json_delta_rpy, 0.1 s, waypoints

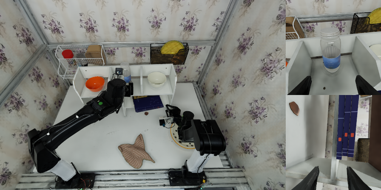R 389 -233 119, 87 48 -15, 14 6 99, 46. L 399 34 363, 97 -9 -24, -10 -99 -3, 72. Camera -144 -63 876, 66 -1 -75, -2 -100 -1

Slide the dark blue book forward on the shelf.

{"right": {"position": {"x": 15.8, "y": 6.9, "z": 1.3}, "rotation": {"roll": 0.0, "pitch": -1.3, "yaw": 0.6}}, "left": {"position": {"x": -31.2, "y": 7.8, "z": -16.8}, "rotation": {"roll": 7.3, "pitch": -2.5, "yaw": -2.3}, "grip": 0.81}}
